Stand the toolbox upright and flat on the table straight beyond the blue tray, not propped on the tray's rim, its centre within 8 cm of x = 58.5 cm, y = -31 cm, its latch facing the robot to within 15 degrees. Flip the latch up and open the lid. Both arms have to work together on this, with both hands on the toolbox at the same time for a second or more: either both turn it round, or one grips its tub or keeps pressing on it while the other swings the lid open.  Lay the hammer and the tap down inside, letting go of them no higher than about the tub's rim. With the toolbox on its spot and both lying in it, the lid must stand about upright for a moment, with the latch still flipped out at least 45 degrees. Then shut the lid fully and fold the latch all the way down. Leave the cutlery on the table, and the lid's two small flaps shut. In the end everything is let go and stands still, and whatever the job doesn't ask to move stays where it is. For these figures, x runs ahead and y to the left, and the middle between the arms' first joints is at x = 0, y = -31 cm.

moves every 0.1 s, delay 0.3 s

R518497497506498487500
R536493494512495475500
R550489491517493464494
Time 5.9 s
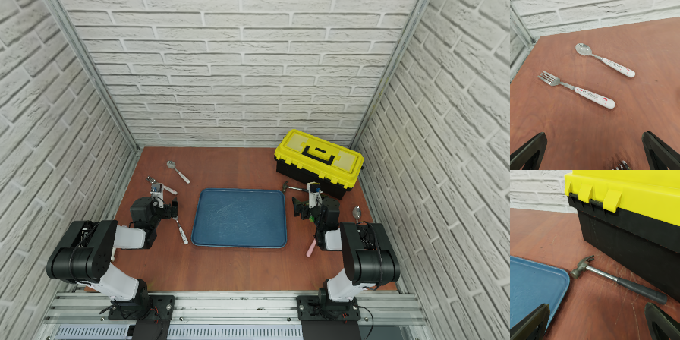C552 R547702374473538589596505527092 L406707374493546588599511502090

R549482491521489459494
R544477492524485455493
R541476492524483453500
R540480492523483452495
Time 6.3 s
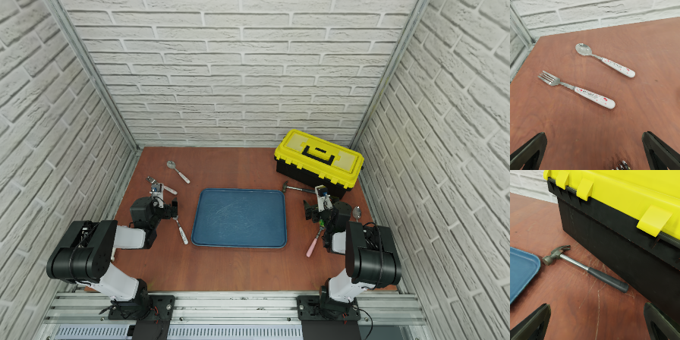C552 R564703372484536592594478525087 L406707374493546588599511502090

R538482492523483452500
R538479494523482452495
R538475498524482451500
R534473505525482451495
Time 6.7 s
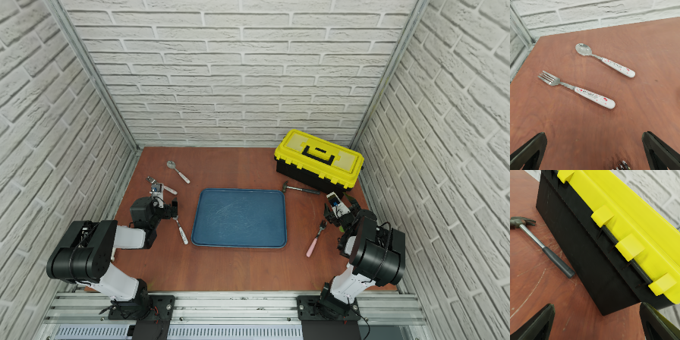C552 R583701368489525596574437525081 L406707374493546588599511502090

R529478510523483452500
R515485530520485456500
R506488547519487460500
R498491538513491472500
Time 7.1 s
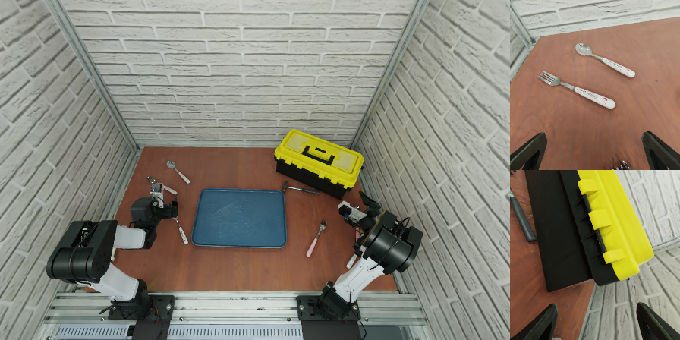C552 R600697370486511598536408516075 L406707374493546588599511502090

R494495521508494483500
R496497504504498492500
R499498501502499495500
R499499501502499497500
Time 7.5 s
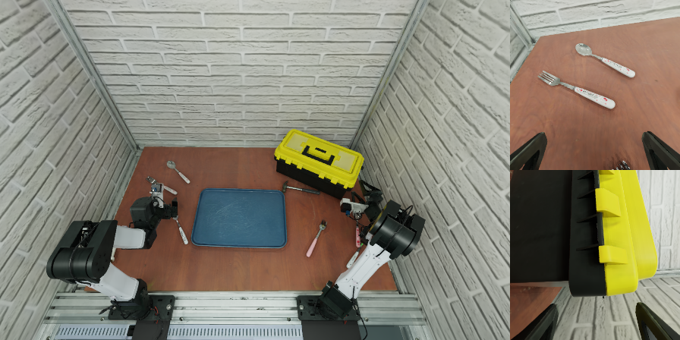C552 R603695382477503597505400504075 L406707374493546588599511502090

hold
hold
hold
hold
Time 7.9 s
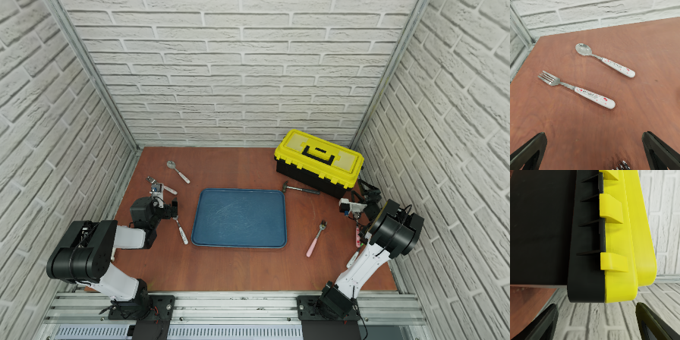C552 R603694382477502597502400502075 L406707374493546588599511502090

hold
hold
hold
R501499509
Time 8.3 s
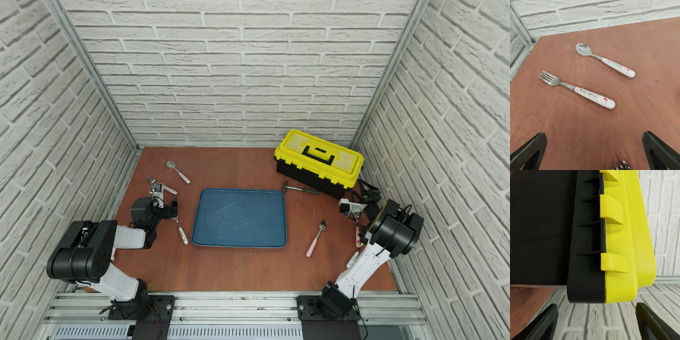C552 R603694382477501597501400502075 L406707374493546588599511502090

R501498517
R501497524
R500499527498501502500
R501503518496502503500
R503506510496503503500
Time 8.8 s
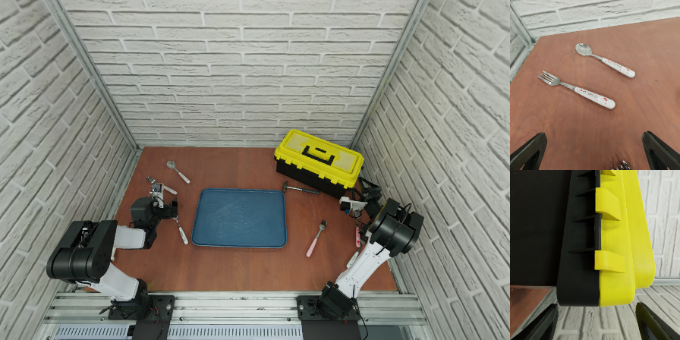C552 R603692387475499597498400499075 L406707374493546588599511502090

R502508503496503503460
R501506502497502503460
R500504502498502502460
R500501501499501501460
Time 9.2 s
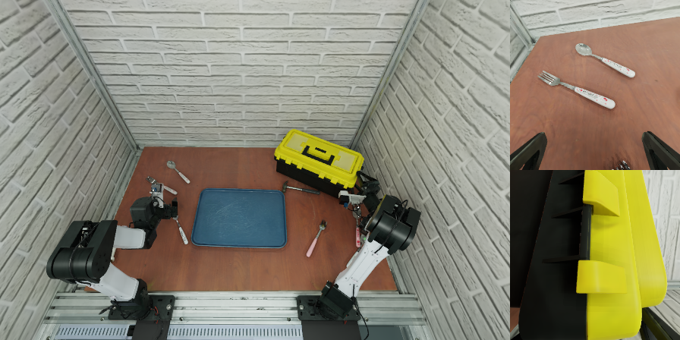C552 R604692390475501597500400501057 L406707374493546588599511502090

R500501501499501500460
R499501501499501500460
R495490503498501496490
R491480506496501493490
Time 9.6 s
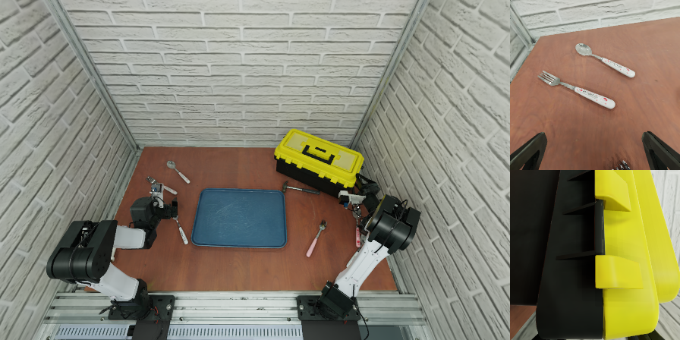C552 R604693390476501597502400502053 L406707374493546588599511502090

R486469506494501490490
R482461505494500487490
R479460499493504487490
R478461493493508487490
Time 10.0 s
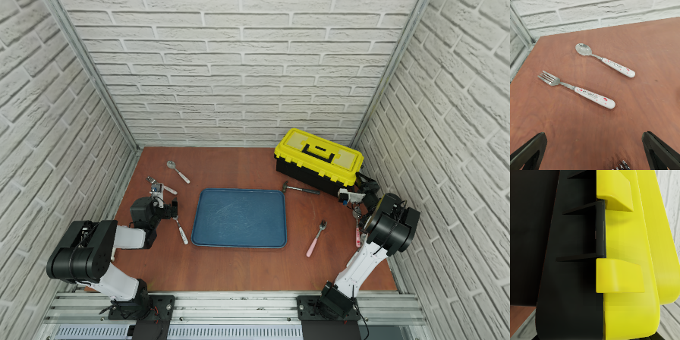C552 R603689391479506598499400506053 L406707374493546588599511502090

R483471484494513490490
R491480476496517493490
R501490472498520497490
R507495473499521498490
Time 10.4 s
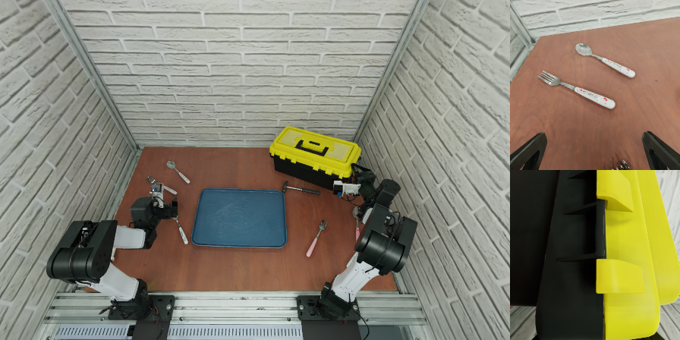C552 R594677391485515598486402513053 L406707374493546588599511502090

R512497480500518499490
R516497482500519499490
R519497483500519498490
R519497482500520497490
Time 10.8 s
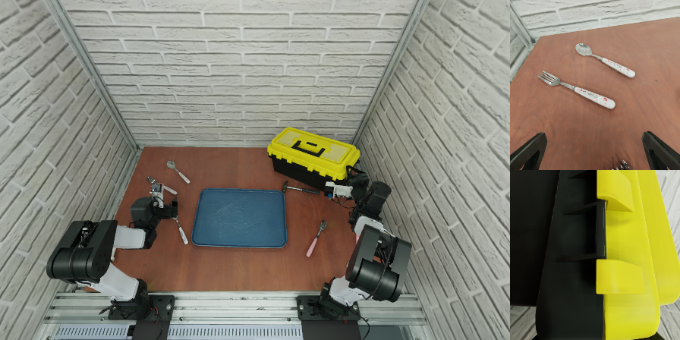C552 R589675383497517598485402517053 L406707374493546588599511502090

R521496484501518497490
R522497485501519497490
R522497486501519497490
R523496485501520496490
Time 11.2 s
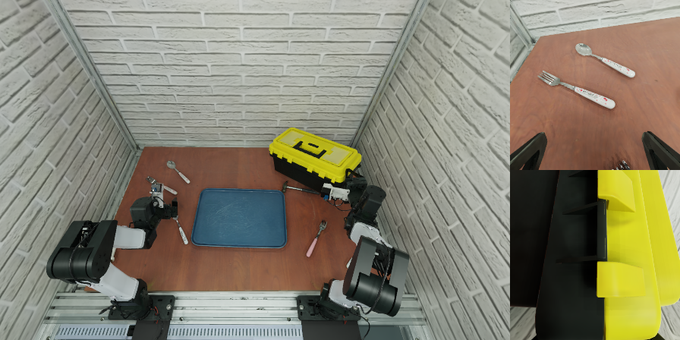C552 R588676379506518598488402519053 L406707374493546588599511502090

R525495484501522495490
R526495485501520495490
R527496487501518495490
R526496490501515496490
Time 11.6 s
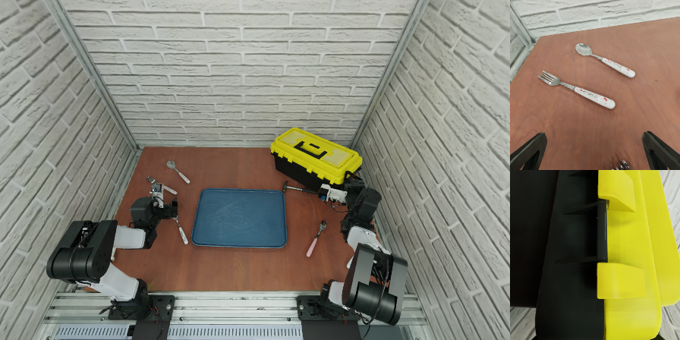C552 R587676377512518598490402519053 L406707374493546588599511502090

R524496491501513496490
R523495492501512495490
R522495492501512495490
R521496492501511495490
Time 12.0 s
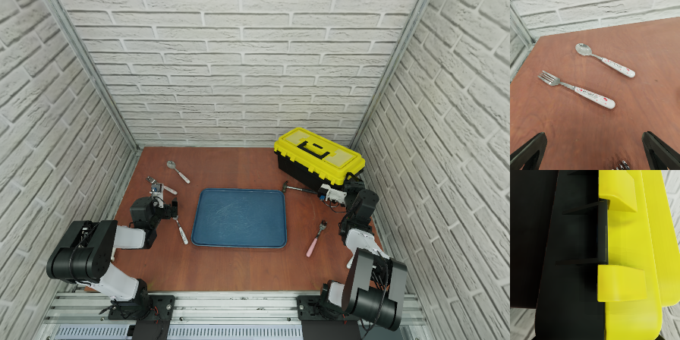C552 R588676376517518597491402520053 L406707374493546588599511502090

R519496494500510496490
R514497496500507497490
R508497498500504498490
R502498500
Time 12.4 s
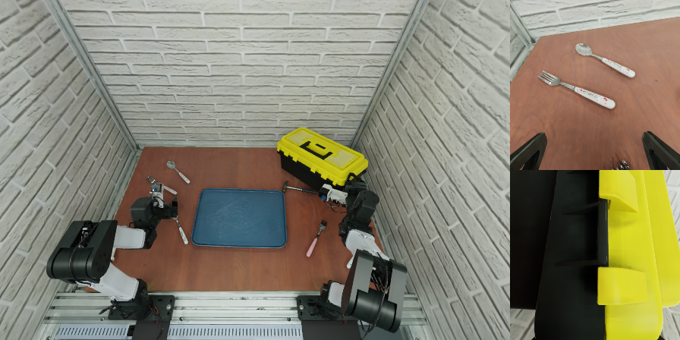C552 R592675375523518596490403520053 L406707374493546588599511502090

R498499501
R497499502
R497499502
R497499502
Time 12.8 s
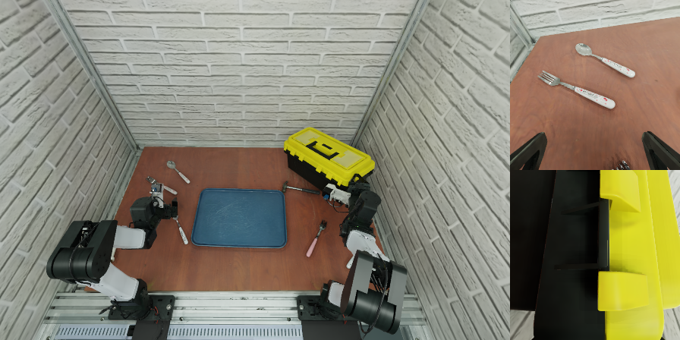C552 R595675374529517594489403521053 L406707374493546588599511502090

R497499502
R497499502
R497499502
R497499502
R497499502
R497499501
R497499501
R497499501
R497500501
R497500501
R497500501500499501508
R497500501
R497500501
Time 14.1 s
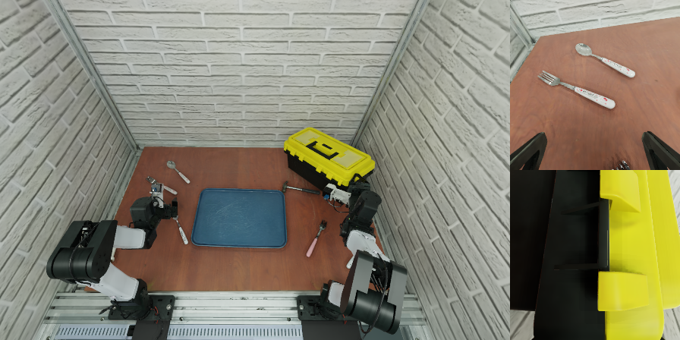C552 R595675374529517594488403521053 L406707374493546588599511502090

R497500501
R497500501
R485500495499492503500
R474500489498484505500
R465501485497478507500
R460502483497475508500
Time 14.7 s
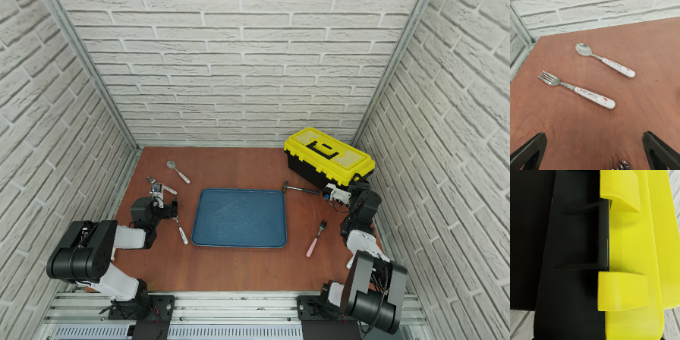C552 R594675373526518595489403522053 L406707374493546588599511502090

R455504485497473510500
R450507486496471511500
R448509487496469512500
R448508487496469512500
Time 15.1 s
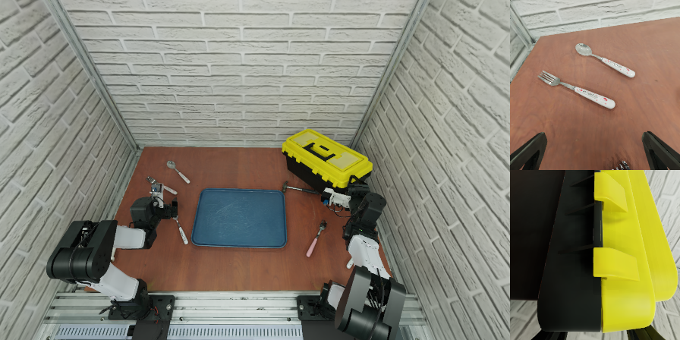C552 R586673369507522597489403522053 L406707374493546588599511502090

R447507488496468513500
R446505489496468513500
R446503490496468514500
R446501492497468514500
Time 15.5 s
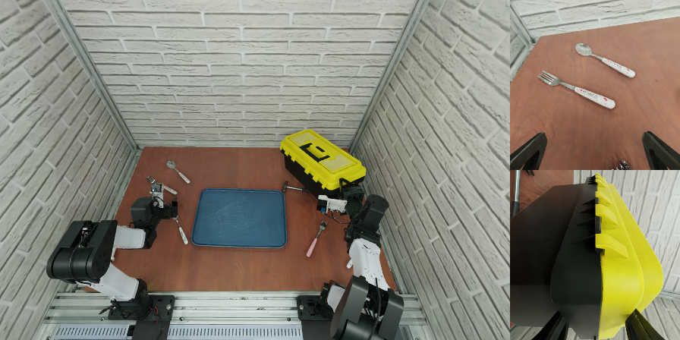C552 R574674367482524595491403523053 L406707374493546588599511502090

R445500493497468514500
R445500493497468514500
R449499494497470514500
R454498495498473513500
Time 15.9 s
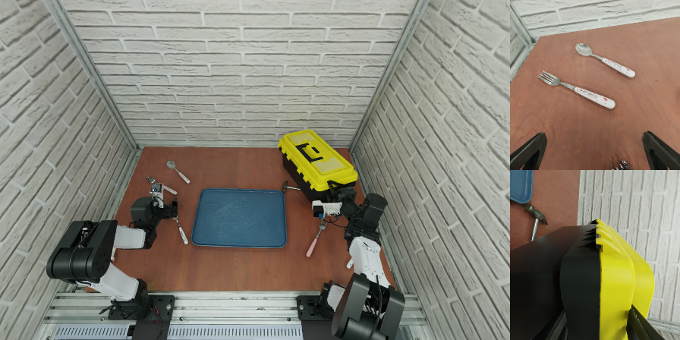C552 R562675366457524587494403524053 L406707374493546588599511502090

R461497495499476512500
R471496495499482509500
R475495495499485509500
R477494496499486508500
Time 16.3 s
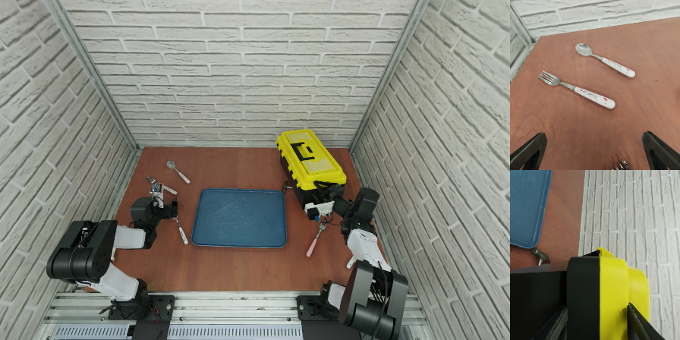C552 R552676366439521576496403524053 L406707374493546588599511502090

R477494496499486508500
R478495496499486508500
R479495495499486508500
R479495495499486508500
